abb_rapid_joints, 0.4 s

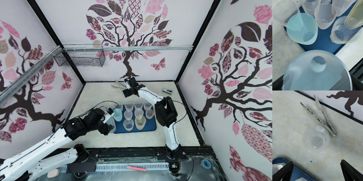R joints 32 121 100 -26 -2 -1, 482 0 141, 56 38 -74, 55 -84 -1, 89. L joints -47 55 47 -50 -1 -3, 175 132 163, 39 -35 -85, -67 -74 0, 83. Camera -61 -59 800, 64 -1 -77, -2 -100 0
T_ROB_R: MoveAbsJ [32.4,121.4,100.4,-26.5,-1.5,-0.7], vmax, fine, tool0;
T_ROB_R: g_MoveTo 89.1;
T_ROB_L: MoveAbsJ [-47.5,55.5,47.1,-50.3,-1.4,-3.1], vmax, fine, tool0;
T_ROB_L: g_MoveTo 82.7;

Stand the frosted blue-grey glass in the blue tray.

T_ROB_R: MoveAbsJ [32.7,125.5,105.1,-25.7,-0.8,-0.4], vmax, fine, tool0;
T_ROB_R: g_MoveTo 90.0;
T_ROB_L: MoveAbsJ [-49.5,59.0,47.5,-44.8,-1.2,-2.6], vmax, fine, tool0;
T_ROB_L: g_MoveTo 59.1;
